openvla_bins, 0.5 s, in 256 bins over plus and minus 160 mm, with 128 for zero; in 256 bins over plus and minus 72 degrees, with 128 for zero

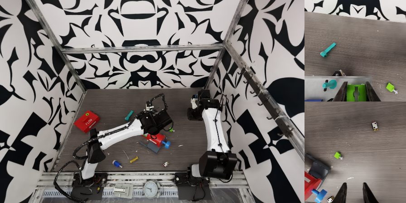R 241 96 819, -8 33 94, 100 6 6, 23. L -13 93 828, -11 -21 97, 99 -14 9, 26. Camera 921, -2 -62 -78

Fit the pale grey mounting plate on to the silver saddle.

128 128 128 128 128 128 63 131 129 127 129 136 137 0
